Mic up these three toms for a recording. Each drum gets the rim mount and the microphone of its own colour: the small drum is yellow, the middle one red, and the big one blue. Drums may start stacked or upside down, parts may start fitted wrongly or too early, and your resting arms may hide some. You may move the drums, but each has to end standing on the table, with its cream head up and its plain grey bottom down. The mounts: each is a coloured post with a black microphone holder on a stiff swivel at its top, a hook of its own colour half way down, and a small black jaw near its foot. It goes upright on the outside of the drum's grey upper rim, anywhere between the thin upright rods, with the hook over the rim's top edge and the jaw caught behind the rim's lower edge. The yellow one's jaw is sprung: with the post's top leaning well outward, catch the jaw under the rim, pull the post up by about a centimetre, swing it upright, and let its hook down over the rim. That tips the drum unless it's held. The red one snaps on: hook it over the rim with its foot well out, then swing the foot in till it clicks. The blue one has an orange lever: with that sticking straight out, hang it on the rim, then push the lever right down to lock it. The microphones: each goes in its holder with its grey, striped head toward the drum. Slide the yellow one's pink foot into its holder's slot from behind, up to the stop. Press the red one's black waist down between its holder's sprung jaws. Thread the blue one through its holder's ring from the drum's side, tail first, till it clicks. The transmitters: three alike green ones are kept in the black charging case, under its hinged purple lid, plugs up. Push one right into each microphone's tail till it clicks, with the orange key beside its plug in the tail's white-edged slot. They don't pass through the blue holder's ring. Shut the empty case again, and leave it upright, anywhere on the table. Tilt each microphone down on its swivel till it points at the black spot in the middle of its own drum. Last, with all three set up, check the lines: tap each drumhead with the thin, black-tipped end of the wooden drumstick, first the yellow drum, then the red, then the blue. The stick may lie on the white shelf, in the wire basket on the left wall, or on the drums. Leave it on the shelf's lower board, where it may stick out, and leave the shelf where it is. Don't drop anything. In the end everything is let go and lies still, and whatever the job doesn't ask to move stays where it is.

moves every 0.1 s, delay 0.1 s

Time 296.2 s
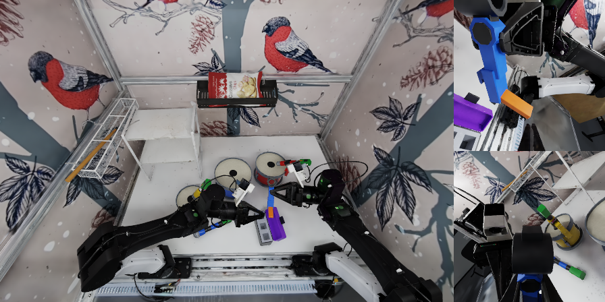C549 R540651332401507513514572568021 L533657313599517496510428431000

L509520492499499500500
L512522492
L510515496498498500500
L513506501498497499500
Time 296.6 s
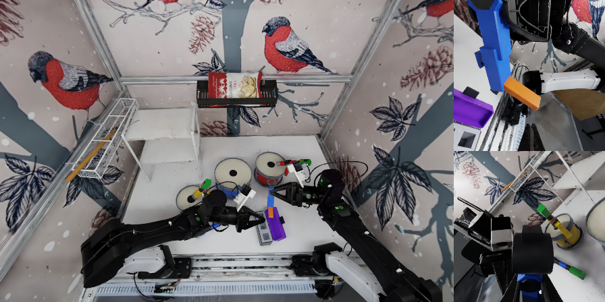C549 R540651332401507513514572568021 L534663310598518495509428431000

L515501503499497499500
L517501502499497499500
L514499502499497499500
L513494503499497498500
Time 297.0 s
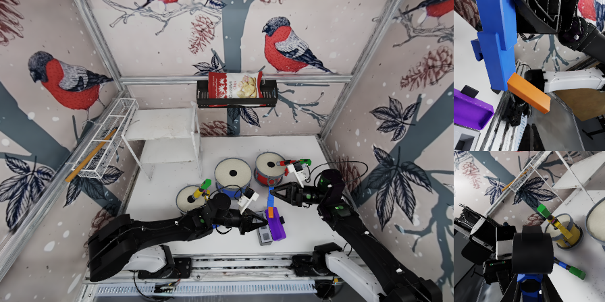C549 R540651332401507513514572568021 L538666309598518495510427432000

L514492504499497498500
L516493504
L517492503
L516491503
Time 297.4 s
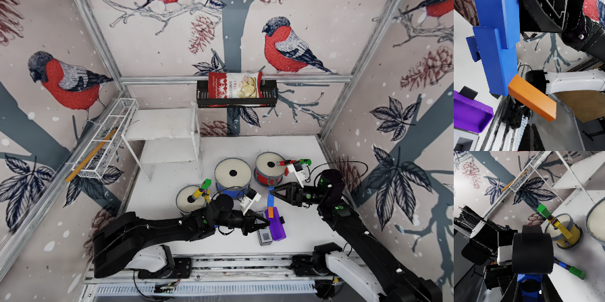C549 R540651332401507513514572568021 L540667309598519496511427432000

L513490503
L510491504
L508491504
L508491503
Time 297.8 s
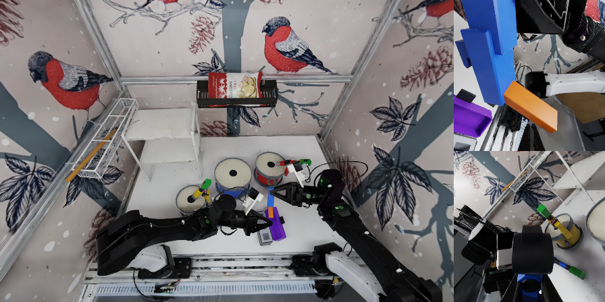C549 R540651332401507513514572568021 L541667309598518496511427432000

L508492503
L508492503
L506493503
L503496502
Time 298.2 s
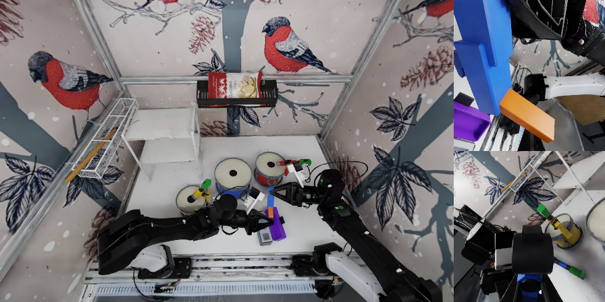C549 R540651332401507513514572568021 L543665310598517497511427432000

L502498501
L501497502
L501497502
L501497502
